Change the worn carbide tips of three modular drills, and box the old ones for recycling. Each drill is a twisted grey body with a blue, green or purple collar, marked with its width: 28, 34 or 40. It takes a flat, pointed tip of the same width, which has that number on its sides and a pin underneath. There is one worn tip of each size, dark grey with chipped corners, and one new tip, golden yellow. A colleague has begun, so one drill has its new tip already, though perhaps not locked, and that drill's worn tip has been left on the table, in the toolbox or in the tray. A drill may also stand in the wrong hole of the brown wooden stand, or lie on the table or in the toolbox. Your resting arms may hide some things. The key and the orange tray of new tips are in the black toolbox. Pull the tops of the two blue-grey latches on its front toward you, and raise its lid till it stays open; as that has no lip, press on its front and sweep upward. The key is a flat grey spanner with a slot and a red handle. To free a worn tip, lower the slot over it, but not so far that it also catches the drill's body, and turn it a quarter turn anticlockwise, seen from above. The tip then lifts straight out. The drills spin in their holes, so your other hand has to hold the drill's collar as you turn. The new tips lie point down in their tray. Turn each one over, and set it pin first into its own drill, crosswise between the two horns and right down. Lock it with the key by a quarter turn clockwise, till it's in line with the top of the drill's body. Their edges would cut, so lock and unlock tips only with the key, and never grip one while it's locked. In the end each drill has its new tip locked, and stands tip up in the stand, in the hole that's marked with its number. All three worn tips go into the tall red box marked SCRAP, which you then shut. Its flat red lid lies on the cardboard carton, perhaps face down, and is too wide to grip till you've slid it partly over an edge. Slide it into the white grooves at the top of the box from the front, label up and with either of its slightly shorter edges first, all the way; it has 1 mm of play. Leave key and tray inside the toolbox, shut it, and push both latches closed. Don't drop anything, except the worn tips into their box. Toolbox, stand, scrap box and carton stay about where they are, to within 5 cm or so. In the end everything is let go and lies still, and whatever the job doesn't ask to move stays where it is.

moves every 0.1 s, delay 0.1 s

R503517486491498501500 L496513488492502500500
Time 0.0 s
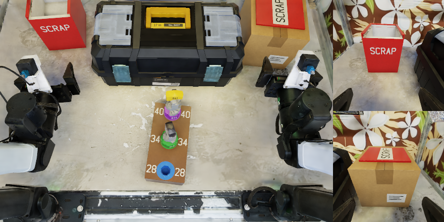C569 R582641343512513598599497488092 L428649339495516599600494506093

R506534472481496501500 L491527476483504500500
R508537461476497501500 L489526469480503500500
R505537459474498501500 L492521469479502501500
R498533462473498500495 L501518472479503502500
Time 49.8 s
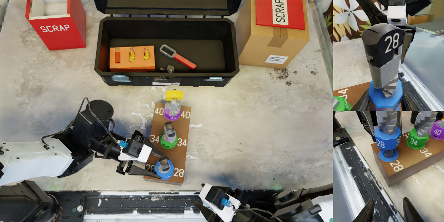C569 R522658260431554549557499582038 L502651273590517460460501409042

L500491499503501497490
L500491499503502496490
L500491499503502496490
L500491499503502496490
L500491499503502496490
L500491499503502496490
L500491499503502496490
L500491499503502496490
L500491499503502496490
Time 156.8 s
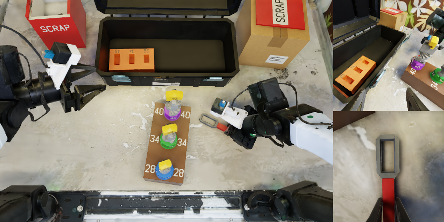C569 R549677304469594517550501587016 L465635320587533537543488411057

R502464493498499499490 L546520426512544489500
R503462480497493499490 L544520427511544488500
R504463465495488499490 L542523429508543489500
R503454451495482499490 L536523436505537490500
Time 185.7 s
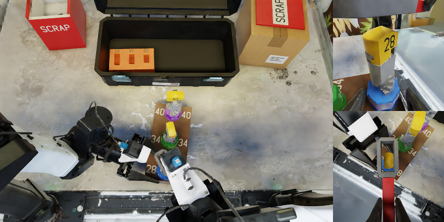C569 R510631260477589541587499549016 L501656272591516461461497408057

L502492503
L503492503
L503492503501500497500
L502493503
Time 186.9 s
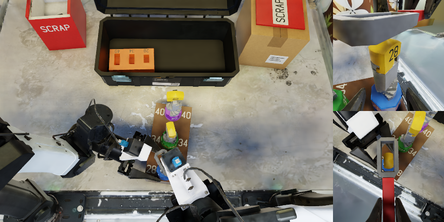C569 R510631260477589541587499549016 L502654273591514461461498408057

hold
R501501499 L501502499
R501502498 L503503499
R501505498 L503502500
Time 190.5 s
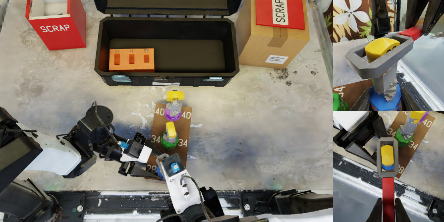C569 R510636258482589542591499541016 L502654272591513460459500409043

R500498502501495500490 L500503502499498502490
R501497503501493500490 L500503502
R502497503500492500490 L500503502
R505493504501493499490 L500502502
R508490504501493498490 L500503501
R506480503502491498490 L500503501
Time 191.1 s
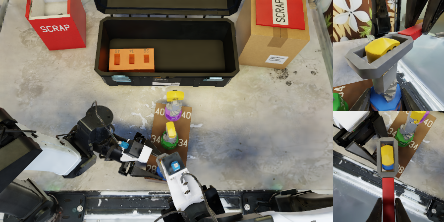C569 R510636259482590541591499542016 L502654272591513460460499409043

R504469503503489498490 L500502501
R501463513503482498490 L500502501500499501516
R501463524503476498490 L500502501500499501516
R509477538504470494490 L500502500500500500512
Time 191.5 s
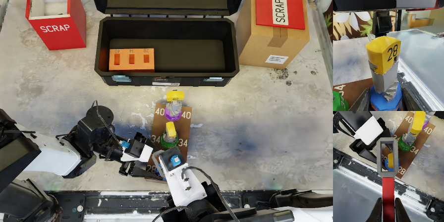C569 R509627261476589539589504545016 L503655273591515462462497408050

R511484541503465493490 L499497496501503497500
R511489539502462494490 L496493494498505499500
R510492537502459495490 L493490491496506501500
R509498533502456495490 L490486491497507500500
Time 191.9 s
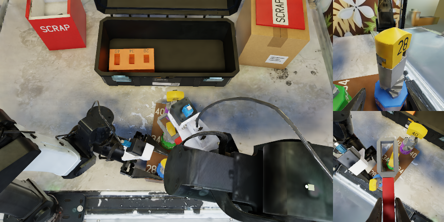C569 R514619279471588538583503556016 L503656274592517465465496406056

R507502531502455495490 L487484492498508498500
R505506528502452496490 L485483494501508495500
R502506526503451498490 L484481494503510492500
R499506524504449500490 L484479493503511491500
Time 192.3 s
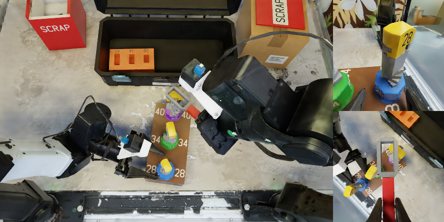C569 R521617295466589532569501572016 L499657275592522467469489406056

R497506523504448501490 L484477492504512490500
R495505520503448502490 L487473496505511488500
R495505515503449503490 L490468500507510486500
R493507507501452503490 L489465511509504484500
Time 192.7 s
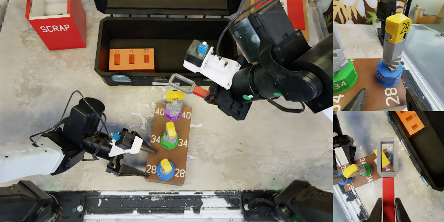C569 R525619308460589521545499590016 L494657276592524467470486406056

R493508501500456503490 L488462520512498482500
R491506499501461503490 L493465535512494483500
R490505499501466504490 L500470545512493484500
R491511494500475504490 L508474551511493486500
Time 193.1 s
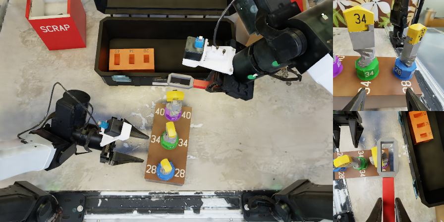C569 R525621313458590510518498598016 L490655286596521481482490402056

R492517491498482504490 L514475555511492488500
R493516488497486504490 L517470551513493488500
R492512489497487505490 L517469545513495489500
R491506491498488506490 L517469537513496490500
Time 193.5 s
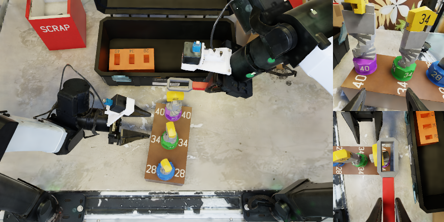C569 R525624314458591506511498599016 L493656302598519495497488401056

R492505491499488506490 L517469532513497491500
R492505490498488505490 L525473519513500491500
R492506490498488505490 L533478508513504491500
R493504491499489504490 L537483497512508491500
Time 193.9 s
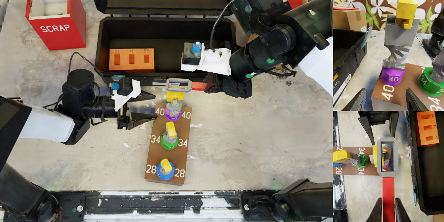C569 R525624314457590505509499600016 L497656313598519506508490401056

R494503493499491503490 L535482494512509491500
R496501495500493503490 L524483496512509491500
R497501497500495502490 L515486495510509491500
R499502499 L509486495509508492500
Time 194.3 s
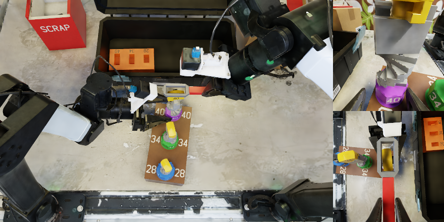C569 R523625312453588501502500600016 L505658312598518503505491401056

L507487494509508493500
L506488494508507495500
L506488494508507495500
L506488494508507495500
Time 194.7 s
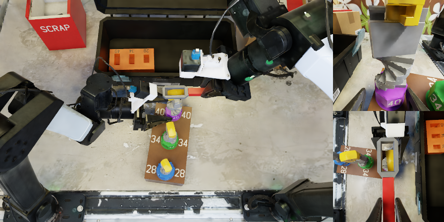C569 R523625311453588500499500600016 L506657312599516503504492400056

L506488494508507495500
L506489494507507495500
L504490495506505496500
L502491495505504497500
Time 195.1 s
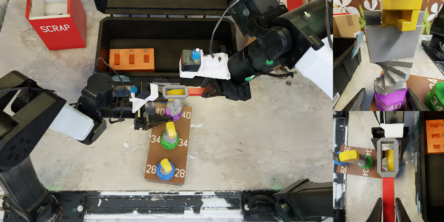C569 R523625311453588500499500600016 L507657312599514501502495400056

L501492496503503498500
L500493497502503498500
L500494499
L500494500
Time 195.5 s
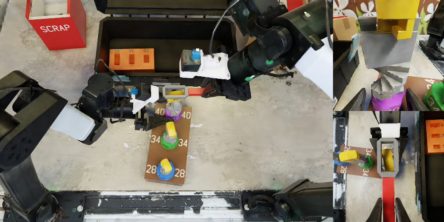C569 R523625311453588500499500600016 L507656311599513498499497400056

L499496501
L499497502
L499497502
L500498501
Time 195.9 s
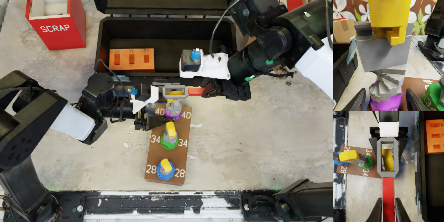C569 R523625311453588500500500600016 L508655311599512497497498400056

L500498501
L500498501
L500498501
L500498501
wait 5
R500503501 L500500500
R500507502501499501490 L500499500
R500511502
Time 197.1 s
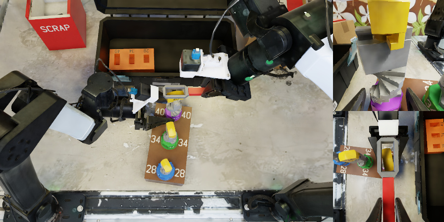C569 R523626312453588500500500600016 L508655311599511497497499400056

R500513501
R499511500
R503513498 L500502500
R504510497
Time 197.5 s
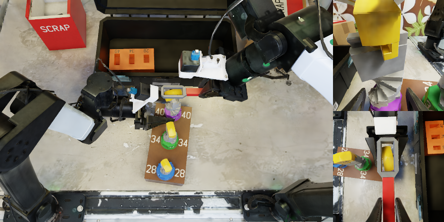C569 R522628313449586500500499600016 L508654311599511497497499400056

R505509497500499497490
R505509496499499496490 L500501500500499500468
R505508497499499496490 L500500500501499500468
R505508497499500496490 L500500499501500500481
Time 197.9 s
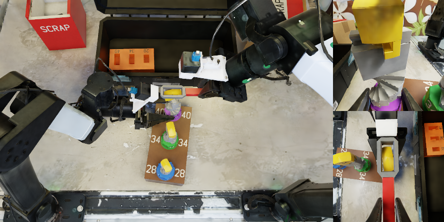C569 R522628313449586501500499600016 L508654311599512498498498400045

R505508497499500496490 L499500500501500500481
R505508497499500496490 L499500500501500500480
R505507497499500496490
R505506498498521496490 L500502499
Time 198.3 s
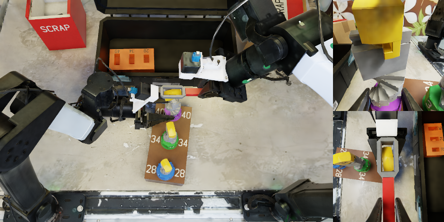C569 R522629313449586501500498600016 L508654311599512498498498400045

R504503500497543498490 L500503499
R502494496500553500490 L499503499
R502491494502556501490 L499503500
R502493495501556501490 L499503500
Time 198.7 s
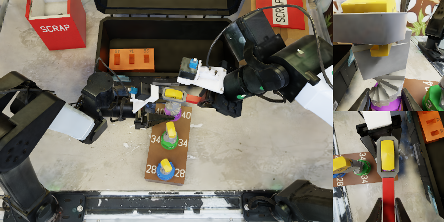C569 R522632308455588513528500596016 L508654311599512498498499400045

R502494494501556502490 L500503499
R500493494501555503490 L500503499
R499493494501555504490 L500503499
R500495492500554503490 L499503500
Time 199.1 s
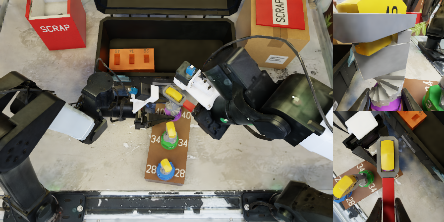C569 R519632302466588532566499575016 L508654311599512497498499400045

R501497489499552502490 L500503499
R500494489496550499490 L500503499
R501493487492548496490 L500503499
R499490490490548496490 L500503500
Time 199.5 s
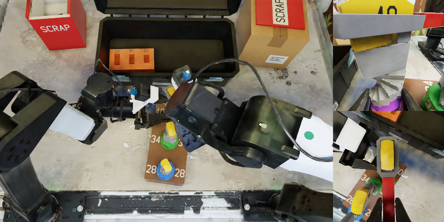C569 R514632298481589542591499541016 L508654311599511497497500400045

R498489491490548498490 L500503500
R490487496494542500490 L500503500
R479487500498541506490 L499502500
R484488502500535509490 L499503501497498501490
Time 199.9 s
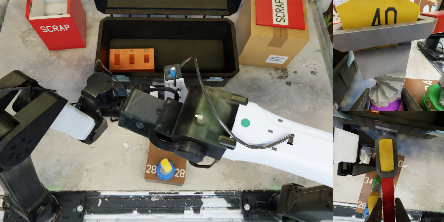C569 R509631296504592538599490513016 L508654311599510496496501400045

R490489502501528511490 L499503501498498501490
R492490502502521513490 L499503501499498501482
R491489503502517513490 L499503501499498501483
R490489504502515513490 L499502501499499501483
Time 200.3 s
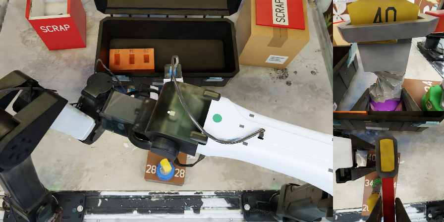C569 R509631295512592537599488498016 L508654311599510497496500400042

R489489504502513512490 L499502500
R489490503502512512490 L499502500
R490490503502510511490 L499503500
R491491503503508510490 L499503500
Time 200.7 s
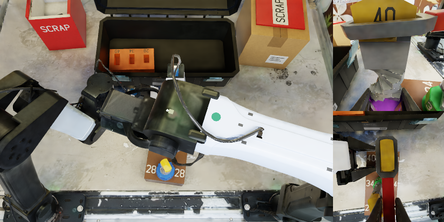C569 R509631295512593536599490493016 L508654311599510497497500400042

R492492504503507509490 L499503500
R493492504503506508490 L499503500
R494494504503505506490 L499504500
R496494505504504505490 L500504501497499501490
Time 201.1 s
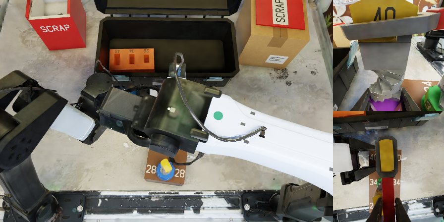C569 R507630295509594534599494489016 L508654310599510496496502400042

R497495505504503503490 L500504501497498501490
R498495506504502503490 L500504501497498501490
R498495505504502503490 L500504502497498501490
R498495505504502502490 L499504502497498501490
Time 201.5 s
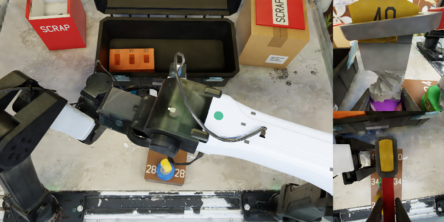C569 R507630294508594534599496488016 L508654310599510496495502400042

R498496505504501502490 L499504502497498501490
R499496505504501502490 L499504502497498501490
R499496505503501502490 L500504501497498501490
R499496505503501502490 L500504501497498501490
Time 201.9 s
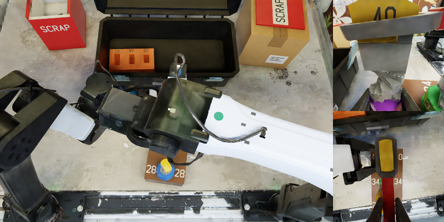C569 R507630294508594534599497487016 L508654310599509496496502400042

R500496505503501501490 L500504502497498501490
R500497505503501501490 L499504503497498502490
R500497505 L499504503497498502490
R500497505 L500505502497498502490
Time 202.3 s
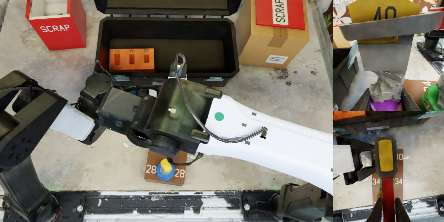C569 R506630294507594534599497487016 L508653310599509496496502400042

R500497505 L500505502497498502490
R500498505 L500505502497498501490
R500498505 L500505503497498501490
R500498504 L500505502497498501490
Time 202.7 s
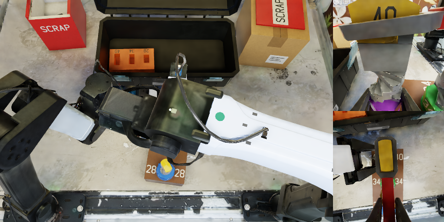C569 R506629294507594535599498486016 L508653310599509496496502400042

R500498504 L500505503497498502490
R500498504 L499505503497498502490
R500498504 L500505503497498502490
R500499504 L500505502497498502490
R500499504 L500505502497498502490
R500499504 L500505503498498502490
R500499504 L500505503498498502490
R500499504 L500505503498498502490
R501498504 L500505503498498502490
R501498504 L500505503498498502490
R502498504502499499490 L500505503498498502490
R503498504 L500505503498498502490
R506494503501499498490 L500505503498498502490
R510491502501499496490 L500505502498498502490
R507480502501496496490 L500506502498498502490
R505470503501494497490 L500506502498498501490
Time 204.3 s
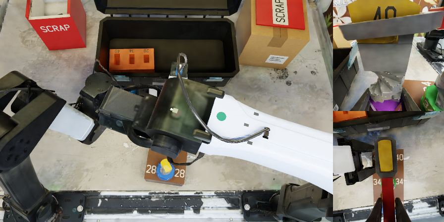C569 R506629295507593535599498486016 L508653310600509496496502400042

R503468519502488497490 L500508502498498502517
R502474535502482496490 L500515502498498504517
R506485551500473493490 L500516501499500504513
R514515538489460480490 L504494499508505497500
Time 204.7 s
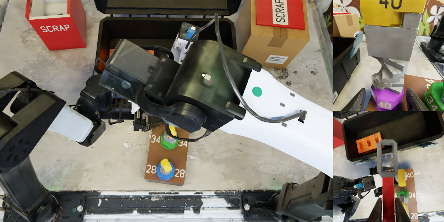C569 R505608315493582556595523479016 L506657311599514502503493400057

R512540532484449474490 L503489497505506498500
R505551531483442474490 L501486495502506498500
R497570525482434475490 L492483493502506498500
R491585521481429475490 L484479491503507498500
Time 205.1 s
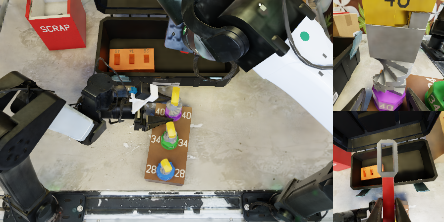C569 R514602337493576564598517492016 L507657312599515501502494400057

R488602516480424475490 L475474492505506496500
R486609515481420477490 L468470496507505495500
R484620512481417479490 L477473496508505494500
R483629508481414481490 L489477493508506494500
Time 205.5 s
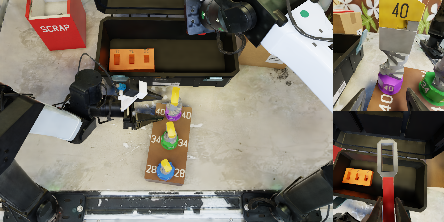C569 R522615356486577562597498525016 L497654314599516504505492400057

R483635502479414483490 L498481489507508495500
R482637495477415486490 L501482489507508495500
R480630488477420489490 L501481491508507495500
R477622480476425493490 L501480492508507494500
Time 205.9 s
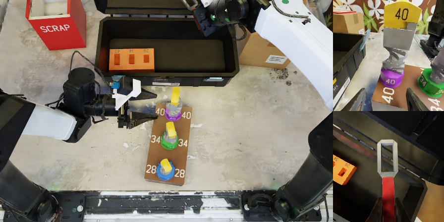C569 R527634369480581554582484555016 L497654313599516502504491400057

R473606474477432497490 L501481494508506495500
R468586469478440501490 L501485496507504496500
R464572459479452505490 L501491498505502497500
R465575450476463505490 L500496500
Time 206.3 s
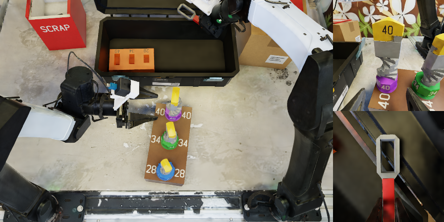C569 R531651381473585545558477578016 L497650311599512498498497400057

R466579441473468505490
R465585438472469505490 L500502501
R466588436471470505490 L500503500
R467591436471470504490 L500504500497499501500
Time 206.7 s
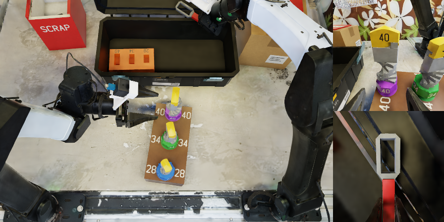C569 R530652383471584546554475580016 L497648311599510497497501400057

R468594435470471503490 L499504501
R469597435470471503490 L500504501
R469597435469471503490 L500503501
R469596435469471503490 L500503501
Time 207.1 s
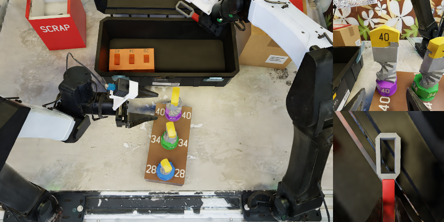C569 R530652383470583547554475580016 L497648311599510497497500400057

R468595434469471502490 L500503502
R469595434469471502490 L500503501
R469595434469471502490 L500503501
R469595434469471502490 L500503501
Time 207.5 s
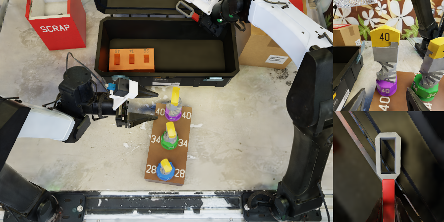C569 R530652383469583547554475580016 L497649311599510498498499400057

R469595434469471502490 L500503501
R469595434469471502490
R469595434469471502490
R469595434469471502490
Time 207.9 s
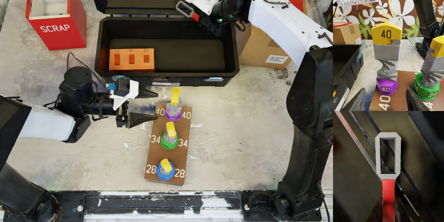C569 R530652383469583547554475580016 L497649311599511498498498400057

R469595434469471502490
R469595434469471502490
R469595434469471502490
R500500500500500500490
hold
R496504496498496500490
R495506495499491499490
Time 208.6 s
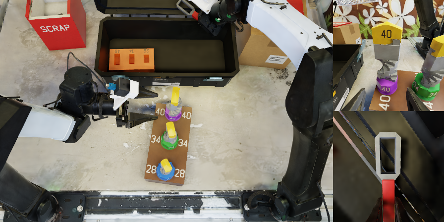C569 R530652383473583549560475576016 L497649311599511498498498400057

R496506495499488499490
R496506496500487499490
R496506496500486498490
R496506496500486498490
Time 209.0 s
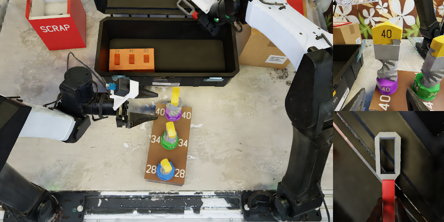C569 R530652383474583549563476574016 L497649311599511498498498400057

R496506496500486498490
R496509485496479496490
R495511475492472493490
R494511470489468491490
R490514462486464492490
R475531442476459493490
R465548426468455493490
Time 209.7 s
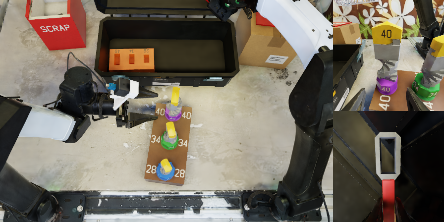C569 R538641391482579559560462570016 L497649311599511498498498400057

R460552422465453494490
R458554421464452495490
R458559420462452496490
R458563418460452497490
